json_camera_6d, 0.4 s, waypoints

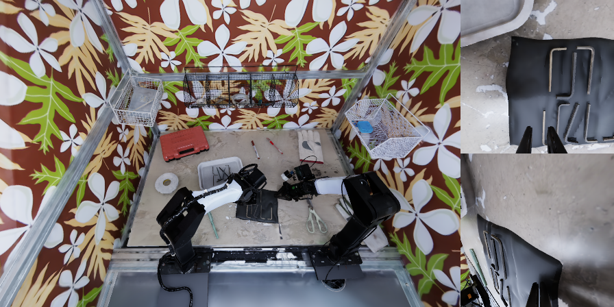R 231 210 937, -68 37 64, 73 48 49, 0. L 71 211 868, 12 39 91, 99 4 -15, 15. Camera 892, -2 -61 -79
{"right": {"position": [0.231, 0.210, 0.937], "rotation": [0.123, -0.798, 0.590, 0.727, 0.477, 0.494], "gripper": 0.000}, "left": {"position": [0.071, 0.211, 0.868], "rotation": [0.096, -0.921, 0.377, 0.988, 0.042, -0.148], "gripper": 0.015}}

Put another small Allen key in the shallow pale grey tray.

{"right": {"position": [0.239, 0.226, 0.950], "rotation": [0.132, -0.780, 0.612, 0.771, 0.468, 0.431], "gripper": 0.000}, "left": {"position": [0.079, 0.252, 0.851], "rotation": [0.091, -0.919, 0.383, 0.991, 0.044, -0.129], "gripper": 0.016}}
